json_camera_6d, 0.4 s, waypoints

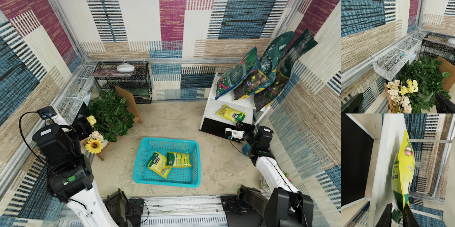R 391 58 829, -15 -57 81, -5 -81 -58, 17. L -373 34 516, -54 -50 68, 83 -43 34, 94. Camera 895, -1 -63 -78
{"right": {"position": [0.391, 0.058, 0.829], "rotation": [-0.988, 0.127, -0.090, -0.052, -0.814, -0.579], "gripper": 0.017}, "left": {"position": [-0.373, 0.034, 0.516], "rotation": [-0.121, -0.751, -0.649, 0.834, -0.431, 0.344], "gripper": 0.094}}

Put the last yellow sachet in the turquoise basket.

{"right": {"position": [0.389, 0.061, 0.805], "rotation": [-0.986, 0.133, -0.097, -0.051, -0.807, -0.589], "gripper": 0.000}, "left": {"position": [-0.373, 0.034, 0.516], "rotation": [-0.121, -0.752, -0.649, 0.834, -0.431, 0.344], "gripper": 0.094}}
